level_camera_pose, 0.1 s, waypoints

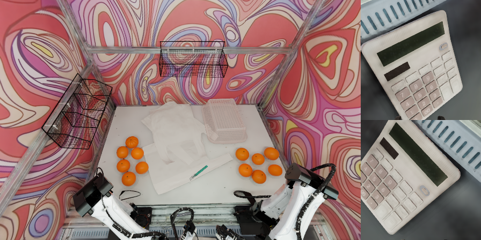R 176 781 -28, -42 90 6, 71 29 64, 27. L 37 778 -30, 52 85 4, 79 -46 -41, 27. Camera 881, 0 77 63, 100 0 0
R544695243458590506571529564027 L509695243552585504579454459027

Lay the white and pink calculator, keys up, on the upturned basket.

R538700230448585503568539562028 L510700234552586502579453461029
